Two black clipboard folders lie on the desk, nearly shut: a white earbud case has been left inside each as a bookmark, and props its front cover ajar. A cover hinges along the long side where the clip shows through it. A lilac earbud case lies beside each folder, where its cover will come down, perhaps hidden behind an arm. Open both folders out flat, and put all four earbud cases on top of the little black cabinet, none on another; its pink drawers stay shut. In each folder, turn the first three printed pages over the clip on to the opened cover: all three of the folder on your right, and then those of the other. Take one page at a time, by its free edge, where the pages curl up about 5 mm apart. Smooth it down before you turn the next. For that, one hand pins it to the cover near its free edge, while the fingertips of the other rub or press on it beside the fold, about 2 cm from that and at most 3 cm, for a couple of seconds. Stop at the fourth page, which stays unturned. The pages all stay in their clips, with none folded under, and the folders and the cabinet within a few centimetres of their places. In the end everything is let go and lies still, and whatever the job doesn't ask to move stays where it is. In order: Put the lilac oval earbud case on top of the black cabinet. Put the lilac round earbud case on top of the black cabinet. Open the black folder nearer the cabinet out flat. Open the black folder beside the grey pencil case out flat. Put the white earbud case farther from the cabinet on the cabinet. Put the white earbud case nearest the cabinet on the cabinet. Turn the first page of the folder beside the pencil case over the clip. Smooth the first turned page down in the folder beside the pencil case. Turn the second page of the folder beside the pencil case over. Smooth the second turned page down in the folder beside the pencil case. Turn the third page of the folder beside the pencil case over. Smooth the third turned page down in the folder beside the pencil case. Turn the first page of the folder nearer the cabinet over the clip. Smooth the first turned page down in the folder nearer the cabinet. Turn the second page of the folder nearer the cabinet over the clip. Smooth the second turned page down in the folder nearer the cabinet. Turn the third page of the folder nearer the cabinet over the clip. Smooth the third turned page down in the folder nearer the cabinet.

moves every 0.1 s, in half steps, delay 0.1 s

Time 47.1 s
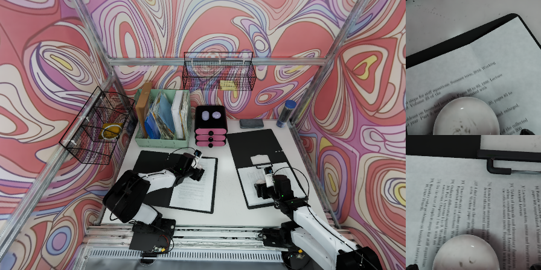C550 R573714343487571569598499520077 L486714369539572558583500444081

R490504512509496503500 L513504516509500494500
R491510508507496503500 L510508512507500495500
R491512506 L508510511506500497500
R491512506 L506510511506500497500
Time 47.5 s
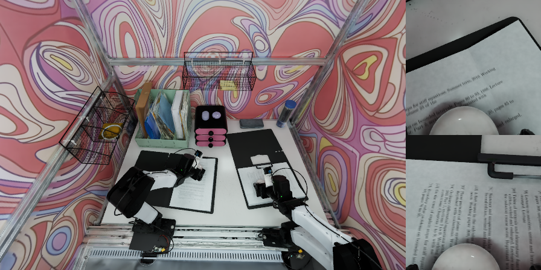C550 R573716345486569571598499520077 L487716370540570559583500444081

R493506505 L506504511506500497500
R492500503 L506500509506500497500
R492498503 L506496509
R492500501 L505498507
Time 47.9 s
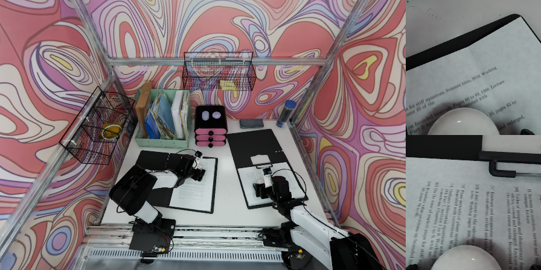C550 R573717345486568571598500520077 L487717370541570559583500444081

R494500499 L505498507
R494502499 L505498507
R494502499 L503498506
R496502499 L503498504
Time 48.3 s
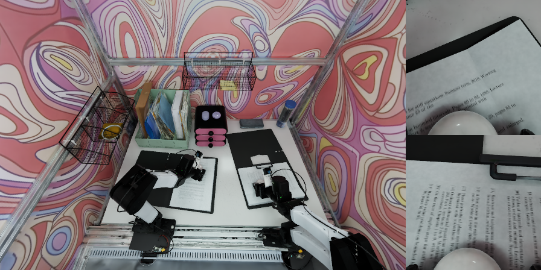C550 R572717345485568572598500520077 L488717370541569560582500443081

hold
hold
hold
R500500500500500498467 L500502500500502500465
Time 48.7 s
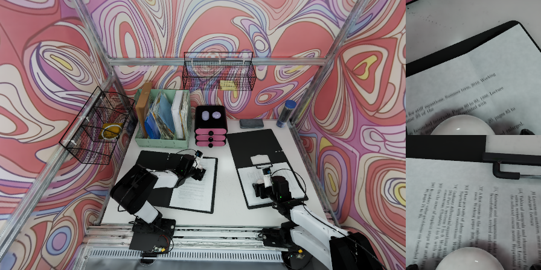C550 R572717345484568571598500521077 L488717371542568560582500443081

R500500500500500498467 L500500500500502500465
R500500500500500500482 L498500500500500500481
R502500500498500500494 L498500500500500500494
R502500500498502500494 L498500500500500500495
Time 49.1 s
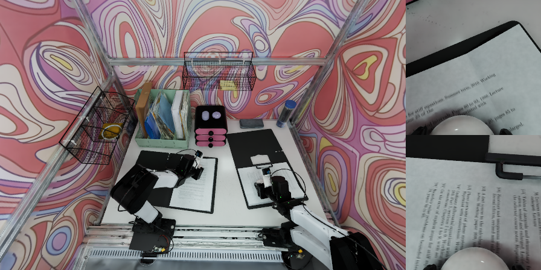C550 R572717345484568571597500522051 L488717371542568560582500443051

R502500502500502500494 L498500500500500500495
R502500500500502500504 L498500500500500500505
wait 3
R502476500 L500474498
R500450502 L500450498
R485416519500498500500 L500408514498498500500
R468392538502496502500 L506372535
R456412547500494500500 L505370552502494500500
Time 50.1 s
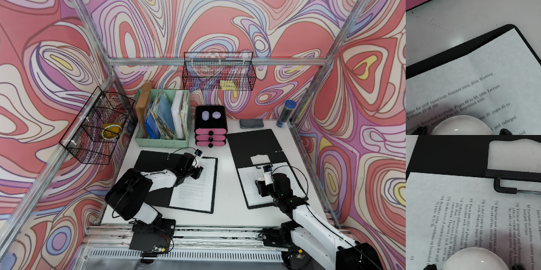C550 R570708347483567572597500523051 L488710371541568560582500443051

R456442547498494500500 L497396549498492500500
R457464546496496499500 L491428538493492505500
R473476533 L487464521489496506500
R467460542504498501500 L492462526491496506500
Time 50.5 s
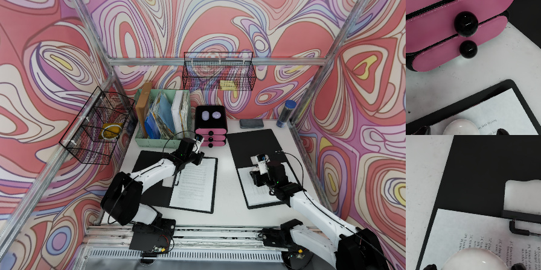C550 R562698355479569570596500529051 L490690382541565565585500447047

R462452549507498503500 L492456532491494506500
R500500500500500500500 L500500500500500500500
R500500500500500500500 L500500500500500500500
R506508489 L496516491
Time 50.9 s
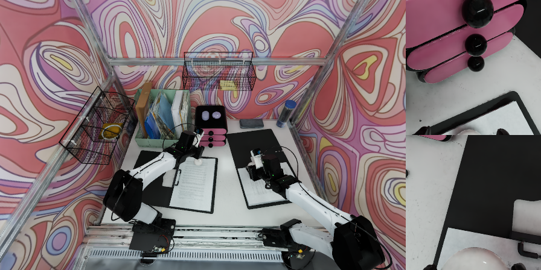C550 R559696358478568569595500531051 L489689384539567564585500448047

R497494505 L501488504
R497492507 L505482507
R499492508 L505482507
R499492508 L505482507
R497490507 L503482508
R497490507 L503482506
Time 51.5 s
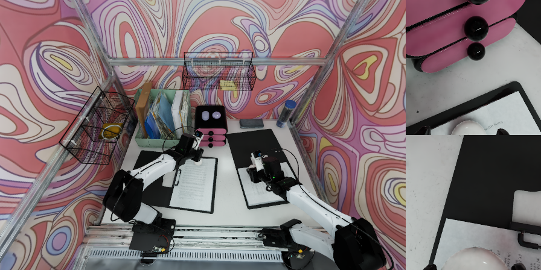C550 R559698357478570569595500530051 L488691383538568563585500448047

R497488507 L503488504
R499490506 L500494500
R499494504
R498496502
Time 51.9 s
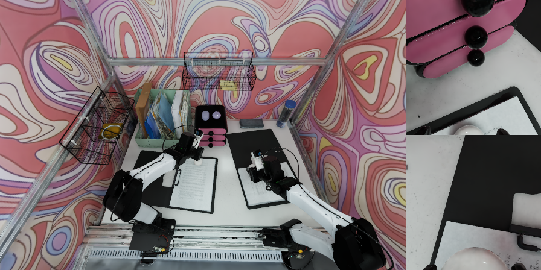C550 R559697358478569569595500530051 L489689384539567564585500448047

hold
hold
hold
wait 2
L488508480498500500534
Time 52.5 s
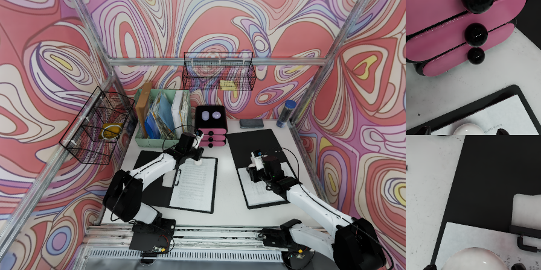C550 R559696358478569569595500530051 L489689384538567563585500448047

L476518458496500501534
L464530433494500503519
L460542424491500506500
L463544431491500506500
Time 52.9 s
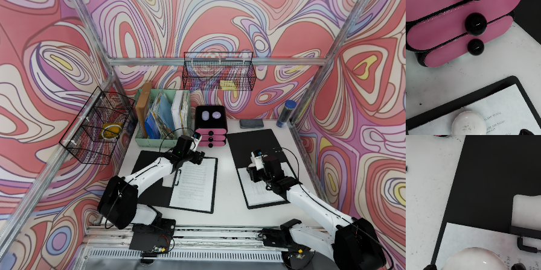C550 R559696358478568569595500530051 L485690378538567563585500448079

L467542443491500506500
L474538456491500504500
L479534461492500503500
L481532465492500503500
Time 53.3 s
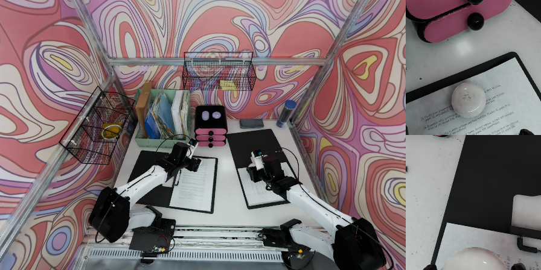C550 R559696358478568570595500530051 L481693370538569562585500448079

L481532465492500503500
L482530469492500503500
L485530472492500503500
L485530472492500503500
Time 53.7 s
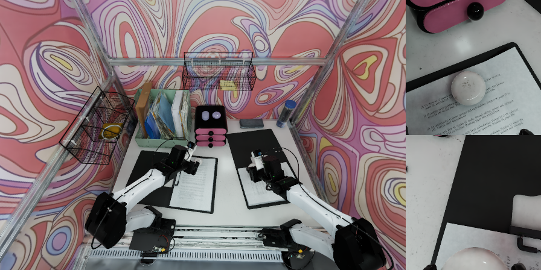C550 R559696358478568570595500530051 L479694367538569561585500448079

L485532472492500503500
L485530474492500503500
L488528478492500503500
L491524483494500503500
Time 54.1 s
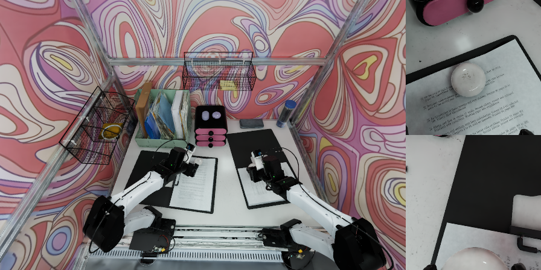C550 R559696358478568570595500530051 L478695365537570561585500448079

L493524485494500503500
L493524485494500503500
L494524487494500503500
L494524487494500503500
L494518489
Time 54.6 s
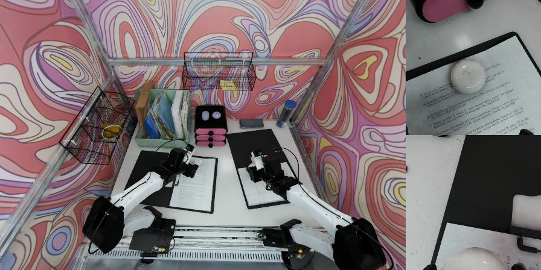C550 R559696358478568570595500530051 L477697364537571560585500448079

L497510494
hold
hold
hold
